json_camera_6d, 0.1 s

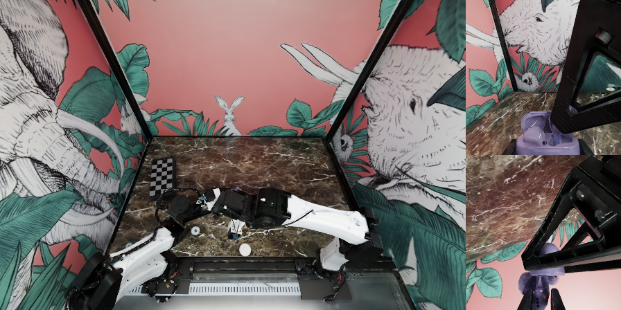R 21 146 659, -19 -6 98, -93 -32 -20, 13. L -2 153 696, 93 -33 14, 35 82 -45, 49. Camera 887, 0 -63 -77
{"right": {"position": [0.021, 0.146, 0.659], "rotation": [-0.329, 0.944, -0.001, -0.925, -0.323, -0.199], "gripper": 0.013}, "left": {"position": [-0.002, 0.153, 0.696], "rotation": [-0.031, -0.474, -0.880, 0.355, 0.818, -0.453], "gripper": 0.049}}

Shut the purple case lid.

{"right": {"position": [0.012, 0.151, 0.669], "rotation": [-0.320, 0.947, -0.006, -0.927, -0.314, -0.203], "gripper": 0.010}, "left": {"position": [-0.002, 0.155, 0.699], "rotation": [-0.026, -0.483, -0.875, 0.362, 0.812, -0.459], "gripper": 0.038}}
